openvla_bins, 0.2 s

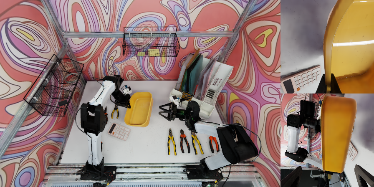R 127 105 805, -97 -14 19, 9 53 85, 90. L -77 89 884, 49 65 59, 82 -12 -55, 5. Camera 885, -1 -63 -78

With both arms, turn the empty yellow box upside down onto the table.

128 128 128 129 127 127 255 128 128 128 128 128 128 0
